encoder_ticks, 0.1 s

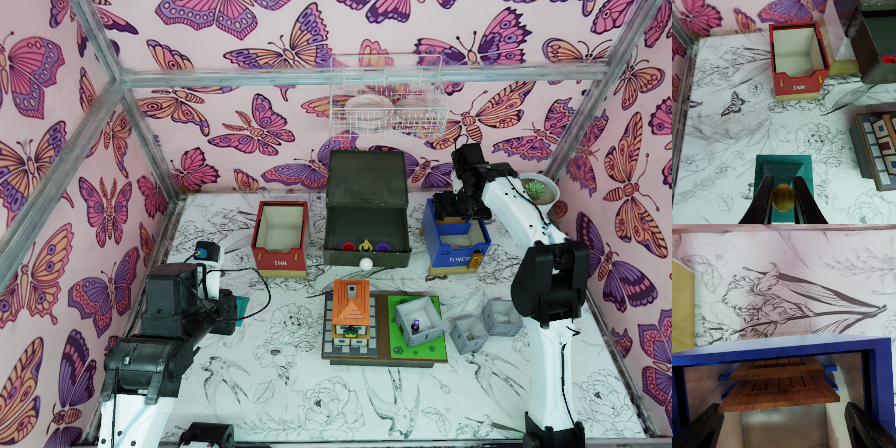R joints 9 132 126 -60 6 9, 540 -236 132, 39 -3 -92, -3 -100 2, 87. L joints -4 44 58 -56 2 3, 233 281 274, 74 -9 -66, -13 -99 -1, 13. Camera -123 71 906, 64 0 -77, -1 -100 -1
2155,3554,3477,1363,2118,2155,87,2002,2543,2712,1406,2068,2083,13

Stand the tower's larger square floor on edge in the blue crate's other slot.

2155,3552,3473,1390,2118,2156,93,2002,2543,2712,1406,2068,2083,7
